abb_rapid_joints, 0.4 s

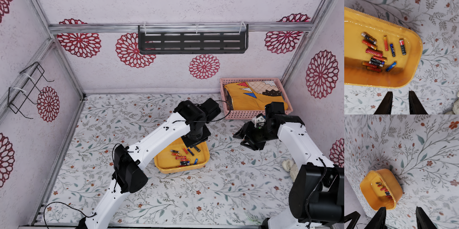R joints -6 93 72 -52 -31 30, 353 -251 150, 30 49 -82, -41 -71 -57, 40. L joints -50 138 146 -85 -4 -76, 334 -70 166, 22 -12 -97, 42 -88 20, 22. Camera -105 1 882, 63 3 -78, 2 -100 -3
T_ROB_R: MoveAbsJ [-5.7,93.2,71.7,-51.9,-31.3,30.2], vmax, fine, tool0;
T_ROB_R: g_MoveTo 40.1;
T_ROB_L: MoveAbsJ [-49.8,138.0,146.1,-85.4,-4.5,-76.3], vmax, fine, tool0;
T_ROB_L: g_MoveTo 22.4;

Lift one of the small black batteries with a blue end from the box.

T_ROB_R: MoveAbsJ [-7.2,107.6,87.2,-81.4,-48.8,44.8], vmax, fine, tool0;
T_ROB_R: g_MoveTo 39.2;
T_ROB_L: MoveAbsJ [-50.8,141.2,127.2,-69.9,-14.0,-89.4], vmax, fine, tool0;
T_ROB_L: g_MoveTo 21.8;
